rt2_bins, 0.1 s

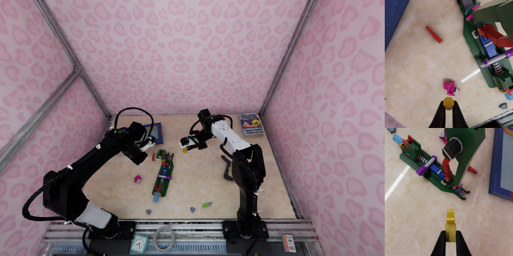R 352 -48 165, -8 65 -76, 87 41 26, 13. L 289 196 153, 14 -2 -99, -64 -76 -8, 10. Camera -114 -80 884, 64 1 -77, 0 -100 -2

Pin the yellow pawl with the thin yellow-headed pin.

0 128 128 128 128 128 128 255 129 127 126 126 132 142 255
